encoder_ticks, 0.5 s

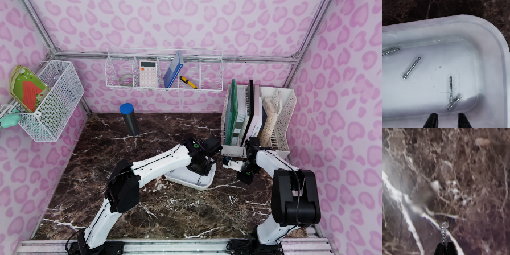R joints -2 94 54 -46 -8 -63, 285 -288 37, 8 14 -99, 88 -47 0, 3. L joints -57 131 118 -64 -8 -29, 301 -97 96, 25 -11 -96, -44 -90 -1, 20. Camera -107 -46 876, 64 -1 -77, -1 -100 1
2028,3112,2666,1523,1957,1333,3,1403,3534,3394,1324,1952,1722,20

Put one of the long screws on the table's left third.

2030,3121,2657,1536,1959,1334,0,1401,3553,3349,1391,1952,1714,19
